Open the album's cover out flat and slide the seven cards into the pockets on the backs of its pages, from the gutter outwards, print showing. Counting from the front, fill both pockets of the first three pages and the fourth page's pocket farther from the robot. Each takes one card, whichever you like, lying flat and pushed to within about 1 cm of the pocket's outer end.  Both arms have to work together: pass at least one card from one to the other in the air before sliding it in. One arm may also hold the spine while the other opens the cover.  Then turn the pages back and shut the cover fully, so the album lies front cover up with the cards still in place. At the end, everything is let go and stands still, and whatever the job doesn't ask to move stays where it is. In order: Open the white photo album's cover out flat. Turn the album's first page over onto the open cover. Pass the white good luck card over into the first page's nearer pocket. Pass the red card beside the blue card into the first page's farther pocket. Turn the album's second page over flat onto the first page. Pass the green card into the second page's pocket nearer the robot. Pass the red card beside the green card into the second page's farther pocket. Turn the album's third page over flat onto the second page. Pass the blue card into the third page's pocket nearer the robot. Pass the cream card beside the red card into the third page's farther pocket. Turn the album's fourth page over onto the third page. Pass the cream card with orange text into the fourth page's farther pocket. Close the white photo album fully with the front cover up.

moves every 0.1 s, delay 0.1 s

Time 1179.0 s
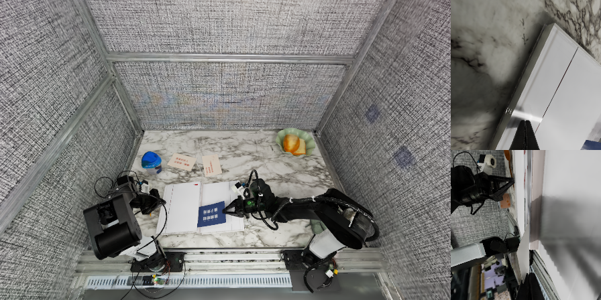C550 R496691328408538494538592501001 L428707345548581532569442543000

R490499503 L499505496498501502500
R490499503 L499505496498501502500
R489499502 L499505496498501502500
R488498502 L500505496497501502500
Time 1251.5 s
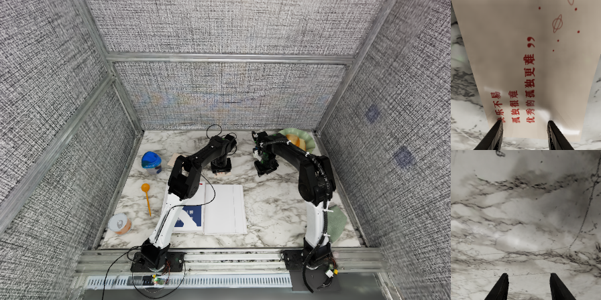C550 R548701381501600500593499536041 L496712389499600505599501510045

L526510485498506501500
L524510485498506501500
L522510485498505502500
L519510486497505502500
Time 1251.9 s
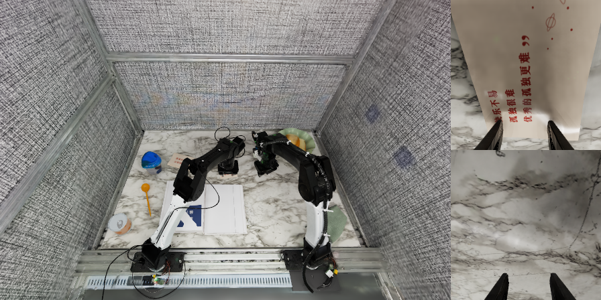C550 R548701381501600500593499536041 L503712387499600507600500504045

L517511487497504502500
L509511488496502502500
L503511490496501501500
L498502494497500501500
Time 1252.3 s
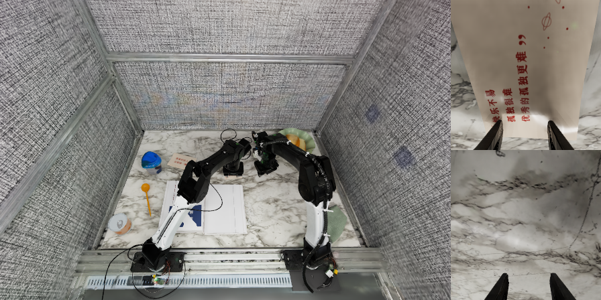C550 R548701381501600500593499536041 L509712385499600508600501500045

L496494496498499500500
L496485496
L496476496
R490502502 L482474501498496500500
R481503503500499500500 L470472508499493499500
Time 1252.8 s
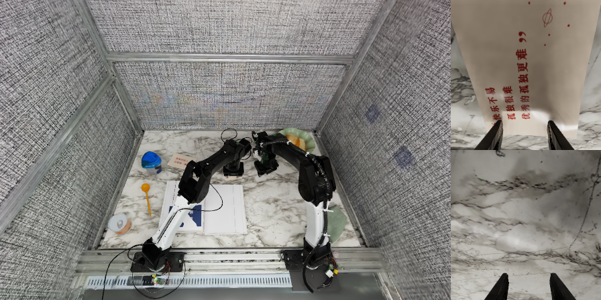C550 R548701381501600500593499536041 L509712384499600505600501500045

R478504504 L466473510500491498500
R474506505499498500500 L457473515501489498500
R473509504 L452472518503487498500
R473510504498498500500 L451473520504487497500
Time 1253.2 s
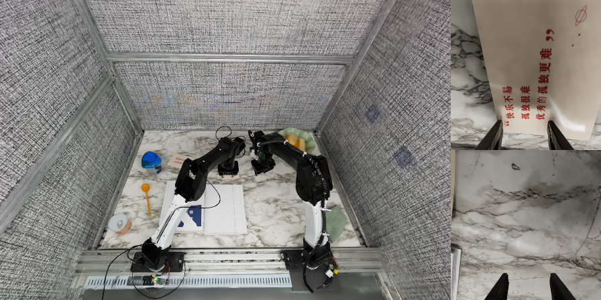C550 R542700383500600502593499537041 L498712386497600500600503509045

R480509502 L465473517505490497500
R479508501 L466474518505490497500
R478508502499499499500 L465474518506490497500
R473509503 L457475519505488497500
